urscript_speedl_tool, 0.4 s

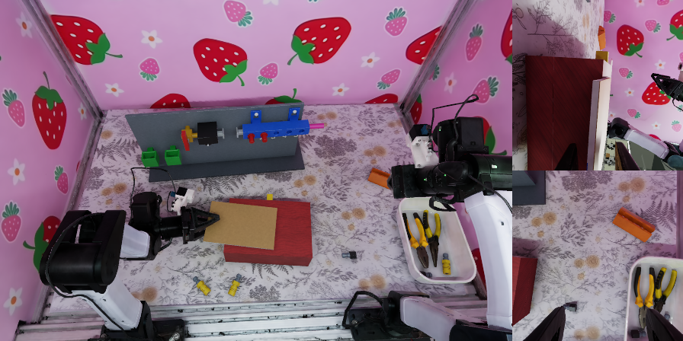R 348 611 370, -2 88 48, 100 -1 7, 70. L -106 792 350, 96 18 23, 17 -98 5, 30. Camera 874, 1 84 55, 100 -1 0

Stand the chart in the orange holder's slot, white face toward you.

speedl(in_tool([0.001, -0.004, 0.001, 0.01, 0.00, -0.01]), a=5) # right
rq_move(63) # right
speedl(in_tool([-0.001, -0.001, 0.001, 0.00, 0.00, 0.00]), a=5) # left
rq_move(173) # left
